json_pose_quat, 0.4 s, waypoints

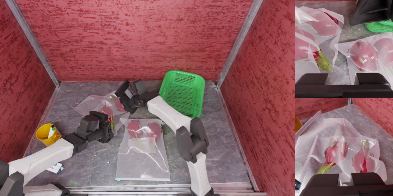R 412 44 142, 33 68 -65, 90 -44 -1, 0. L 289 118 82, 62 -46 -63, -42 -88 23, 11. Camera -119 -61 886, 64 -1 -77, 0 -100 1
{"right": {"position": [0.412, 0.044, 0.142], "rotation": [0.224, -0.772, -0.480, -0.351], "gripper": 0.000}, "left": {"position": [0.289, 0.118, 0.082], "rotation": [0.194, 0.890, -0.151, 0.384], "gripper": 0.011}}

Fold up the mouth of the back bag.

{"left": {"position": [0.289, 0.118, 0.083], "gripper": 0.028}}
